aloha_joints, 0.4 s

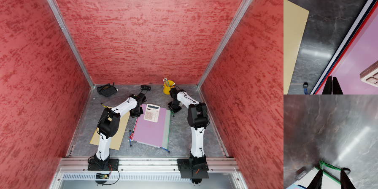R joints 10 127 100 -66 1 65, 404 -235 27, -6 -4 -100, -82 -57 7, 26. L joints -32 120 96 -65 0 -46, 337 86 60, 1 -1 -100, 23 -97 1, 0. Camera -110 50 921, 62 -1 -78, 0 -100 1
[-0.565, 2.091, 1.677, -1.138, 0.006, -0.805, 0.00, 0.178, 2.225, 1.752, -1.155, 0.011, 1.131, 0.29]

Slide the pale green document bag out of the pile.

[-0.604, 2.112, 1.664, -1.093, 0.026, -0.747, 0.00, 0.163, 2.220, 1.777, -1.138, -0.010, 1.174, 0.30]
